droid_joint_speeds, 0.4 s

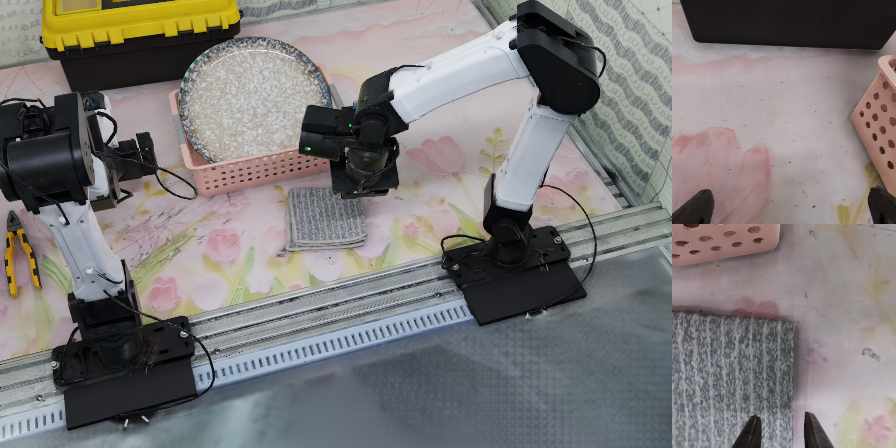R joints 63 82 48 -50 20 73, 158 -106 66, 34 -5 -94, -17 -99 -1, 27. L joints -3 88 21 38 11 -1, 370 255 64, 84 -24 -49, -19 -97 14, 89. Camera -631 169 986, 61 -18 -77, -29 -96 0

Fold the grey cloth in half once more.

[-0.01, 0.00, 0.00, 0.00, 0.01, -0.01, 0.70, 0.00, 0.00, 0.00, 0.00, 0.00, 0.00, 0.00]
